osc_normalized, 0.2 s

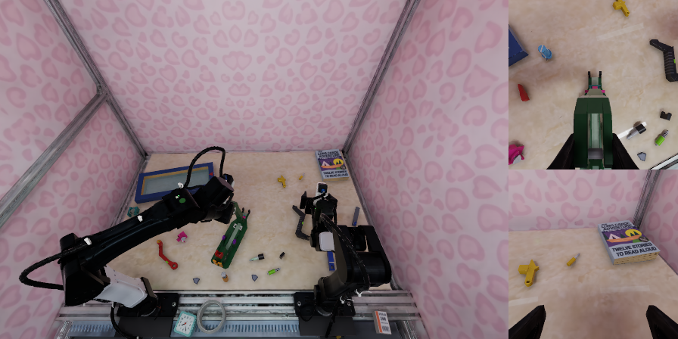R 387 -336 107, 94 -17 -28, -16 -99 4, 95. L 260 27 220, 48 -26 -84, -39 -92 7, 32. Camera -114 -80 884, 64 1 -77, 0 -100 -2

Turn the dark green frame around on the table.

[0.000, 0.000, 0.000, 0.000, 0.000, 0.000, -1.00, -0.004, 0.009, -0.004, 0.002, -0.001, 0.046, 1.00]
